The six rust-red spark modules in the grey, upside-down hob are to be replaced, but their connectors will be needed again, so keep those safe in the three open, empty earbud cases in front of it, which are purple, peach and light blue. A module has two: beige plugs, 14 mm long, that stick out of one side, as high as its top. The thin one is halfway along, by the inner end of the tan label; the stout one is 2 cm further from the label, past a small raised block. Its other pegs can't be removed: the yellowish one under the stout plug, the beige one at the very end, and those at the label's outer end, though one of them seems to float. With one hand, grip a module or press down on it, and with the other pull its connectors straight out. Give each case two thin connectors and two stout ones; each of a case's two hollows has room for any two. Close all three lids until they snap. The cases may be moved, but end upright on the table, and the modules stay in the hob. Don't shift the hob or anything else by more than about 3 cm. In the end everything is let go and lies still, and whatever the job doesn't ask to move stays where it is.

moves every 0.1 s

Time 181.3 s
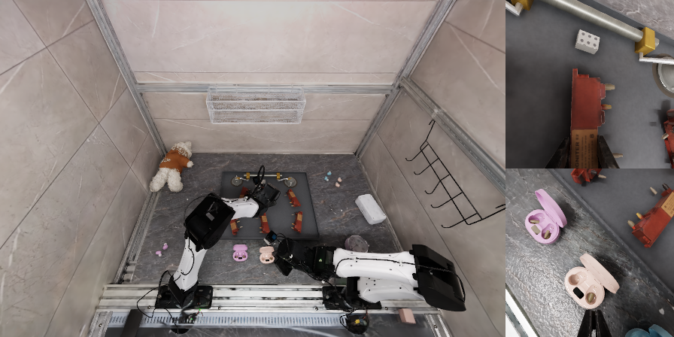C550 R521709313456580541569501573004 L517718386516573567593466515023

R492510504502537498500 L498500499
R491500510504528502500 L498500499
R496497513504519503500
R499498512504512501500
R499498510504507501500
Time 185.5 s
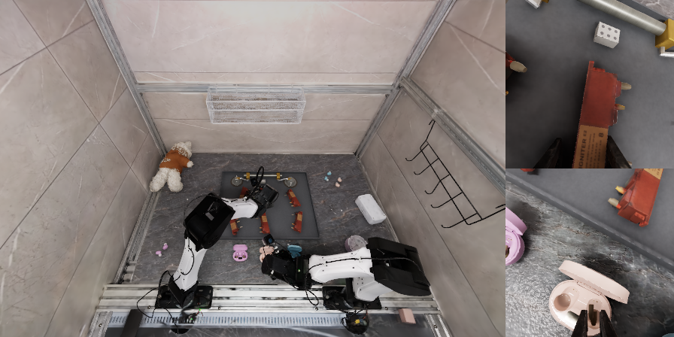C550 R519718316471579554586498550011 L513721384510576564594472518036

R491458501501500506500 L508439506506501493500
R492456504502492507500 L500429498506502492500
R496463506502485506500 L495420492507503491500
R497475514503474503500 L484423474505503490500
R493482522504465502500 L474436457502503491500
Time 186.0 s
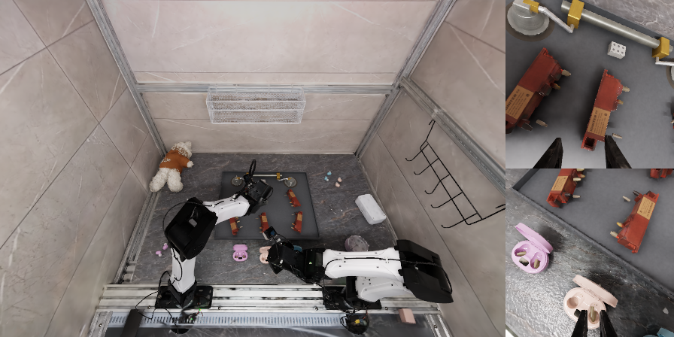C550 R518706320459576551580503560011 L503707377507578562595475521036

R481490531505457504500 L466456445500502491500
R468492534506450506500 L464468442499501490500
R459494535506446508505 L466481446501499489500
R453492536506443510505 L470487452503497488500
R445483540507442514505 L480495465505497488500
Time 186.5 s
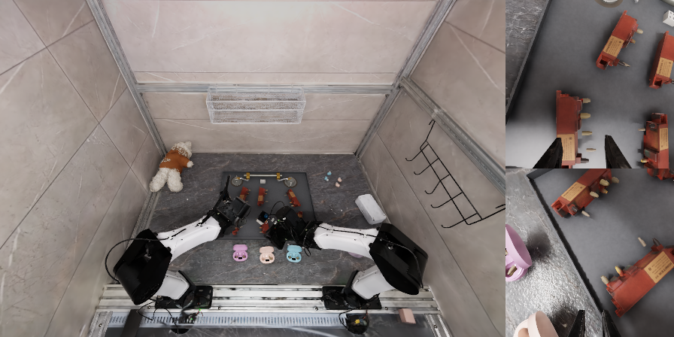C550 R513710338441577525545506589016 L479706351503583556594479525036

R444479543508442516500 L488500477506497488500
R447484539507444515500 L502502493508498488500
R455493532504447512500 L511502505510499487500
R464501520501456509500 L520493514512500486500
R472506510499464506500 L524486519512500486500
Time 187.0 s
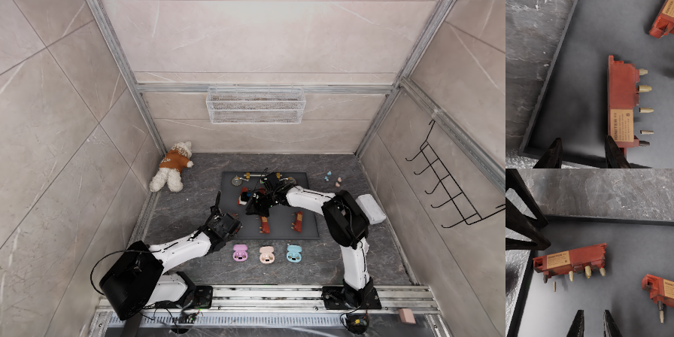C550 R493709361426567493490499599017 L471716342501585553594481529036

R482507495496475504500 L526480521512500487500
R489507490495484503500 L525478520511501487500
R496503486495490502500 L523477518510501488500
R497499489496494503500 L522477516510501489500
R497496492496495503500 L521478515509501489500
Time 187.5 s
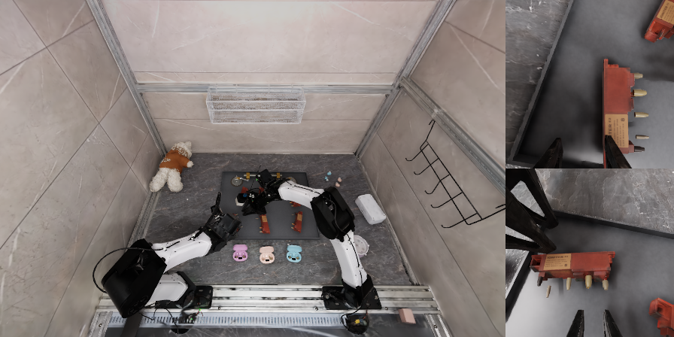C550 R490712361428567481475501597017 L472716343502583555593478529036

R497495494497496503500 L521478515509501489500
R496495494497497503500 L520479514508501490500
R496496495497497503500 L518481512507501491500
R497497496497498503500 L514484510506501493500
R498498498498498502500 L511489506504502495500
